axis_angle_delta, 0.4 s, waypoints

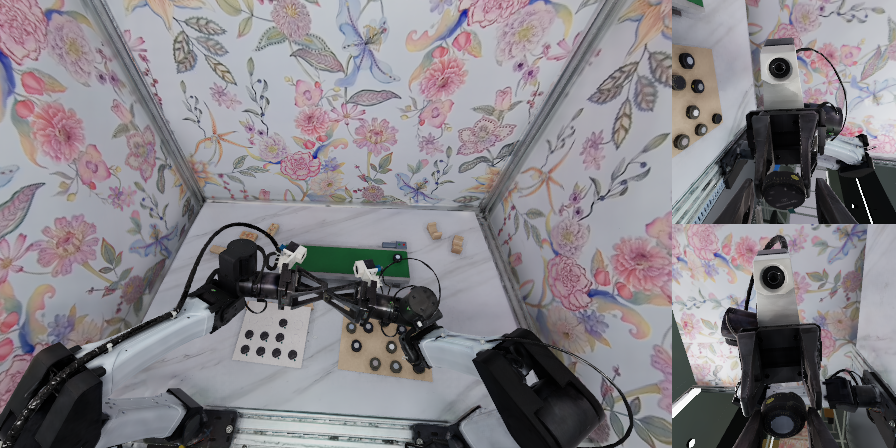R 236 -6 239, 11 98 14, -5 14 -99, 30. L 245 20 244, 3 -99 -17, 0 -17 99, 43. Camera -44 -36 809, 65 4 -76, 6 -100 -1

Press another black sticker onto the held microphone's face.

right position: 0.3 -0.2 0.0; rotation: 0.02 0.01 -1.00 0.6; gripper: 1.9
left position: -0.2 0.9 0.0; rotation: 0.33 0.79 -0.51 0.1; gripper: 4.4
